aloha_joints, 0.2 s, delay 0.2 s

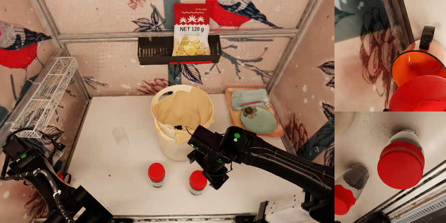R joints 59 82 82 -77 -2 109, 140 -63 217, 8 21 -97, -75 -63 -20, 93. L joints 54 68 59 -55 -3 76, 154 535 178, 18 39 -90, -32 -84 -43, 4. Camera -125 50 876, 64 1 -77, -1 -100 -2
[0.951, 1.191, 1.025, -0.957, -0.055, 1.324, 0.04, 1.032, 1.424, 1.435, -1.344, -0.039, 1.895, 0.99]

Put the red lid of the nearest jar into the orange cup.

[0.967, 1.244, 1.064, -0.959, -0.072, 1.360, 0.00, 1.043, 1.472, 1.473, -1.404, 0.011, 1.934, 1.00]
